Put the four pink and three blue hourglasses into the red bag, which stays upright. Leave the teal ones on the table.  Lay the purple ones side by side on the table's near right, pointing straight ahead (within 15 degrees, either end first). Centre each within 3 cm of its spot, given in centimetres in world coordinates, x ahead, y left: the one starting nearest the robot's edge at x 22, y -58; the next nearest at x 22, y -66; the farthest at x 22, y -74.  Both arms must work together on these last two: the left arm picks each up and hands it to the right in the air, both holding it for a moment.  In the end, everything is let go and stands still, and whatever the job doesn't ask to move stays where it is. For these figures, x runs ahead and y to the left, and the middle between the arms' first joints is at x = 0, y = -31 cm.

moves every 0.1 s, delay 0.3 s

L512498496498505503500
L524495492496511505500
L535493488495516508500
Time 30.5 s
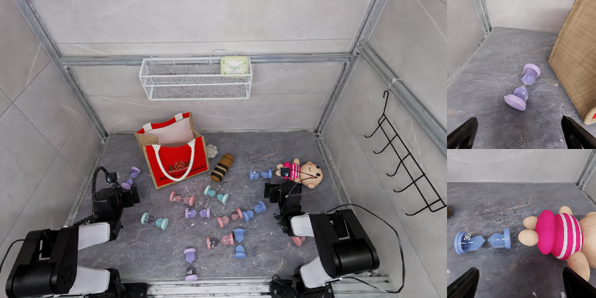C550 R555703378505543590600496496090 L395702370481545587598503520090

L541493486494519510500
L543500483491521511500
L543505482489522512500
L542505482490522512500
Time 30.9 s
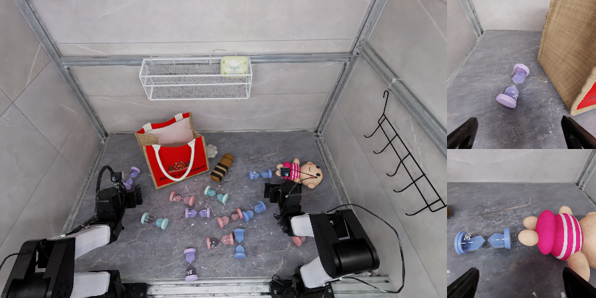C550 R555703378505543590600496496090 L401699368487545588599508510090

L542502484491523513500
L541498486492523513500
L541494488493523513500
L540493488494523513500
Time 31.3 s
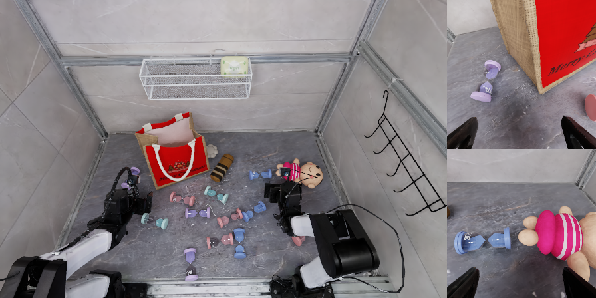C550 R555703378505543590600496496090 L415701363501553585597519486090

L539494487494523513500
L537495486494523513500
L536494486494523513500
L536494486495524513500
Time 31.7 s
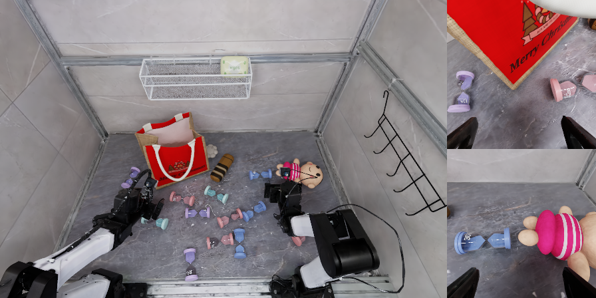C550 R555703378505543590600496496090 L428700359514561578588529462090

L536494485495524513500
L535497485494524514476
L535497484494523514476
L534497484495523515488
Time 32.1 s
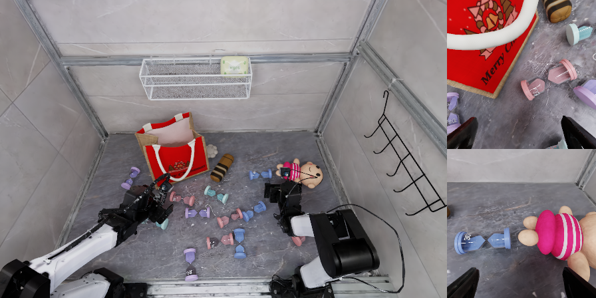C550 R555703378505543590600496496090 L440699355524567570572536441090

L533497484495523515500
L531497484496523515500
L529497485497523515500
L529497484497523515500
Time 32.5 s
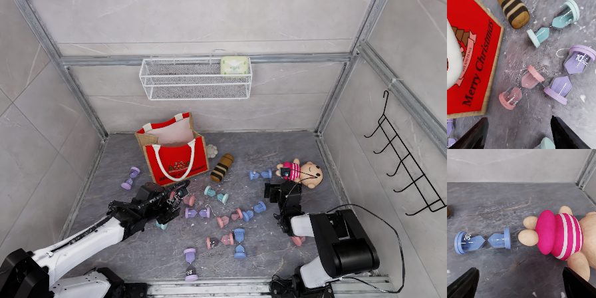C550 R555703378505543590600496496090 L451697351530574560550541424067

L529498484497523515500
L528498484498523515500
L527498483498523516500
L526499483499522516500
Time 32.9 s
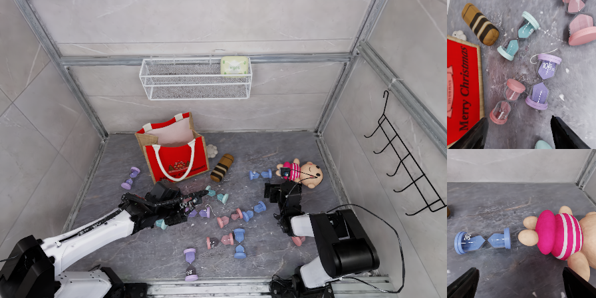C550 R555703378505543590600496496090 L462697347533581549524543413067

L525499483499522516500
L523500482499522516500
L522500482499523516500
L522501482500523516500
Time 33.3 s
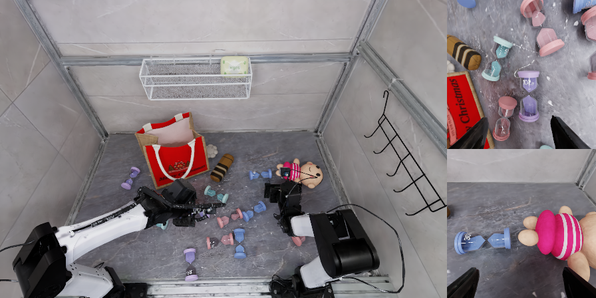C550 R555703378505543590600496496090 L471696343532585541499543410066

L521502481500523517500
L520503480500523517500
L519503480501523517500
L517503480501523517500
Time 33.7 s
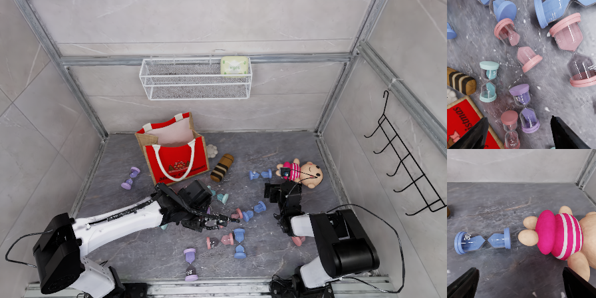C550 R555703378505543590600496496090 L480696338529590533472541413066

L516503479501523517500
L515504479501524517500
L514505479501524517500
L513505478501524517500
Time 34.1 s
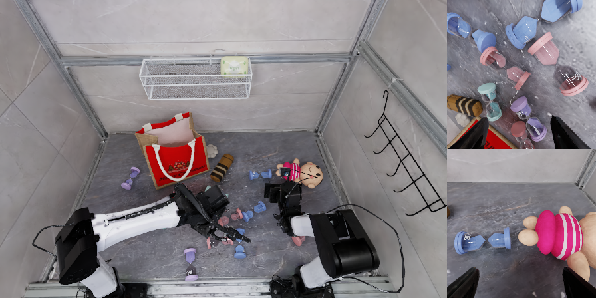C550 R555703378505543590600496496090 L490696332522594528444535425066

L512505477501524517500
L511505477501524517500
L510506477501524517500
L509507476501524517500
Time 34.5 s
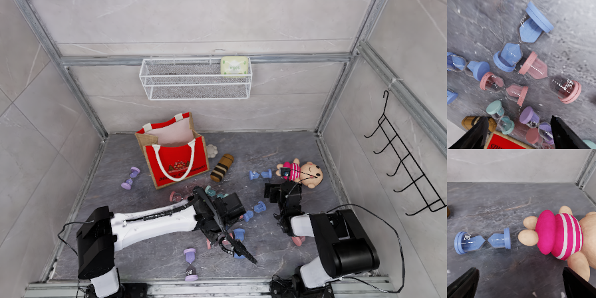C550 R555703378505543590600496496090 L497697326516596525423527442066

L509507476502524517500
L507506476502523516500
L505505479501521515500
L502505482501518513500
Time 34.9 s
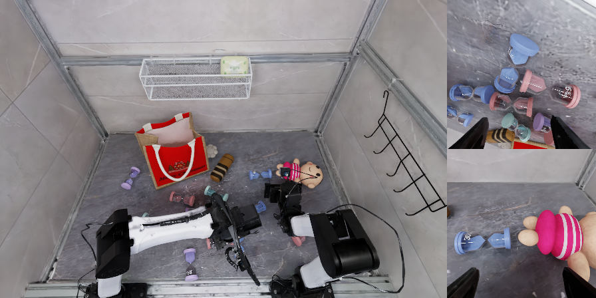C550 R555703378505543590600496496090 L504699320509597523409518463066

L500505486501515512500
L498505488501512511500
L498504489501510509500
L498504490500509508500
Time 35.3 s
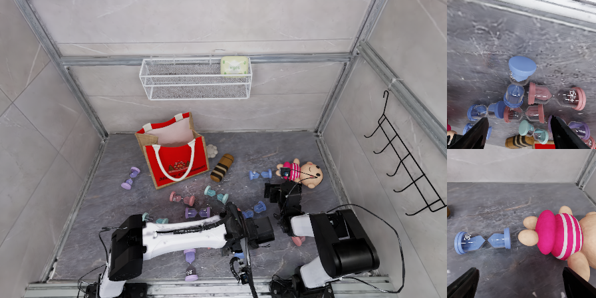C550 R555703378505543590600496496090 L509699314506597524402511481066

L498504490500508508500
L499504491500508508500
L498504491500507508500
L495504493500505507500
